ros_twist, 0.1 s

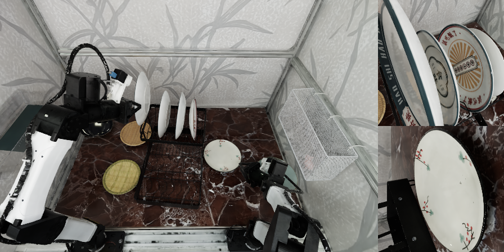R 285 -304 87, 73 41 -55, -46 -30 -83, 29. L 332 122 439, 65 -56 -51, -54 -82 21, 5. Camera -114 -41 887, 63 -2 -78, -1 -100 1

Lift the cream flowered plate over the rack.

right_twist: {linear: {x: -0.005, y: -0.001, z: -0.004}, angular: {x: 0.00, y: 0.03, z: 0.03}}
right_gripper: {position: 0.029}
left_twist: {linear: {x: 0.020, y: -0.006, z: -0.019}, angular: {x: -0.09, y: 0.08, z: -0.01}}
left_gripper: {position: 0.000}
